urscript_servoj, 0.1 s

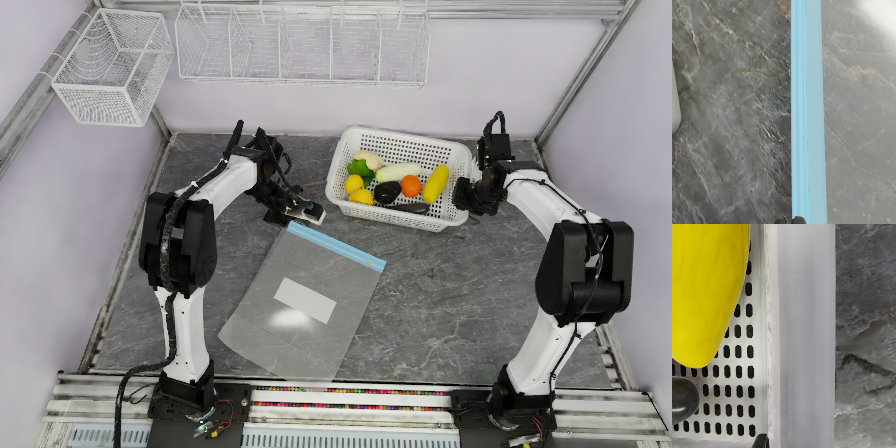R joints 3 111 84 -41 -3 18, 451 -271 85, 39 8 -92, -21 -96 -17, 17. L joints -13 121 95 -57 32 103, 394 118 75, -4 -55 -84, -89 41 -22, 3. Camera -87 29 845, 53 1 -85, 3 -100 0
servoj([0.0524, 1.9290, 1.4646, -0.7129, -0.0531, 0.3086]) # right
rq_move(209) # right
servoj([-0.2284, 2.1140, 1.6586, -0.9996, 0.5649, 1.7935]) # left
rq_move(247) # left

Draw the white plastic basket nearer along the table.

servoj([-0.0156, 1.8846, 1.4226, -0.7185, -0.0452, 0.2600]) # right
rq_move(255) # right
servoj([-0.2353, 1.9442, 1.5798, -0.8968, 0.6859, 1.7621]) # left
rq_move(255) # left
